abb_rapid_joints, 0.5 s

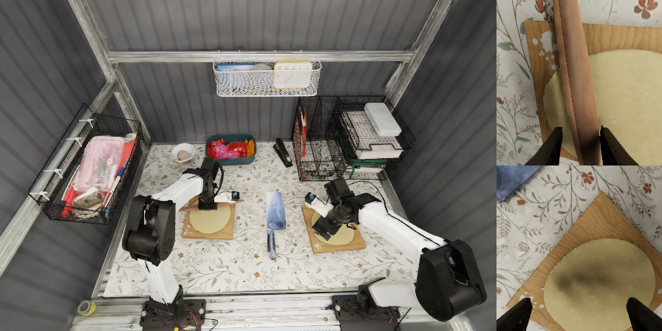R joints 17 77 48 -44 0 -29, 262 -220 79, 26 9 -96, 70 -70 13, 88. L joints -17 105 73 -45 -4 75, 368 209 55, 22 -1 -98, -98 0 -22, 35. Camera -117 65 882, 63 -1 -77, -2 -100 -1
T_ROB_R: MoveAbsJ [16.9,77.5,48.4,-44.0,0.1,-28.8], vmax, fine, tool0;
T_ROB_R: g_MoveTo 87.8;
T_ROB_L: MoveAbsJ [-16.6,104.9,72.8,-45.2,-4.2,75.1], vmax, fine, tool0;
T_ROB_L: g_MoveTo 35.3;

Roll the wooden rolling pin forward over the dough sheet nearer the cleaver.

T_ROB_L: MoveAbsJ [-15.4,109.8,77.4,-47.2,-4.3,75.6], vmax, fine, tool0;
T_ROB_L: g_MoveTo 33.8;
